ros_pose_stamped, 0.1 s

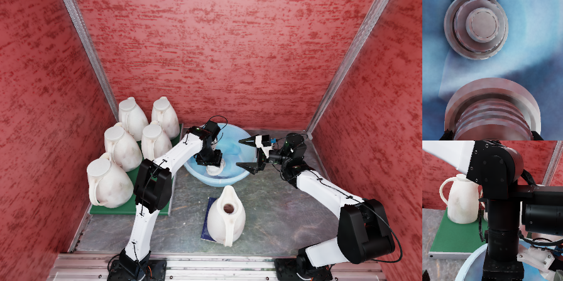R 329 -70 298, 18 98 -3, 97 -17 19, 89. L 398 26 120, 13 -28 -95, -26 -93 24, 54. Camera -125 66 867, 67 -3 -74, -2 -100 3
right_pose: {position: {x: 0.3285, y: -0.0697, z: 0.2985}, orientation: {x: -0.506, y: -0.511, z: -0.573, w: 0.392}}
right_gripper: {position: 0.0888}
left_pose: {position: {x: 0.3980, y: 0.0256, z: 0.1202}, orientation: {x: 0.980, y: -0.122, z: 0.081, w: 0.133}}
left_gripper: {position: 0.0541}

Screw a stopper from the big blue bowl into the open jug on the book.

right_pose: {position: {x: 0.3289, y: -0.0698, z: 0.3099}, orientation: {x: -0.476, y: -0.525, z: -0.586, w: 0.392}}
right_gripper: {position: 0.0900}
left_pose: {position: {x: 0.3955, y: 0.0127, z: 0.1726}, orientation: {x: 0.943, y: -0.144, z: 0.137, w: 0.266}}
left_gripper: {position: 0.0138}
